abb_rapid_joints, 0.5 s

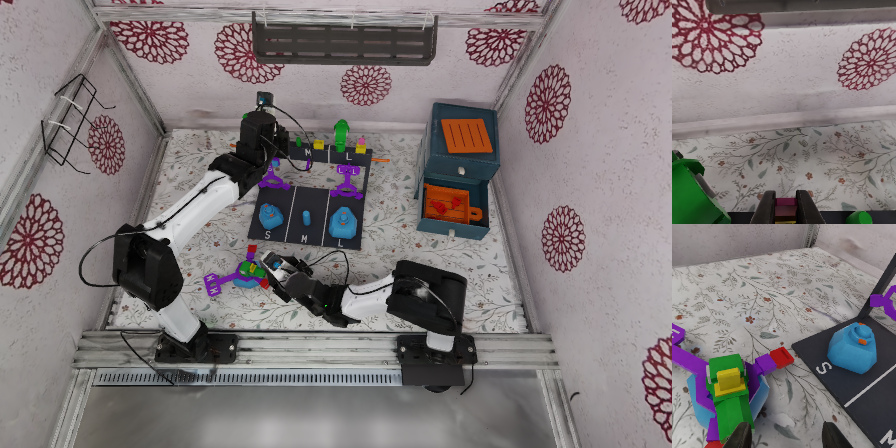R joints 74 104 41 39 26 2, 193 113 111, 65 67 -35, 75 -64 16, 42. L joints -28 100 86 -12 -20 -9, 489 112 298, 91 -10 -39, -11 -99 -1, 15. Camera -150 -33 972, 48 -1 -88, 0 -100 2
T_ROB_R: MoveAbsJ [74.1,103.5,41.4,38.8,26.2,2.2], vmax, fine, tool0;
T_ROB_R: g_MoveTo 41.5;
T_ROB_L: MoveAbsJ [-27.5,99.5,85.9,-12.4,-19.9,-9.1], vmax, fine, tool0;
T_ROB_L: g_MoveTo 14.9;

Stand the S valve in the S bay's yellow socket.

T_ROB_R: MoveAbsJ [79.2,100.0,37.3,29.7,20.4,14.3], vmax, fine, tool0;
T_ROB_R: g_MoveTo 41.8;
T_ROB_L: MoveAbsJ [-27.5,98.7,85.3,-11.4,-20.1,-8.6], vmax, fine, tool0;
T_ROB_L: g_MoveTo 0.0;
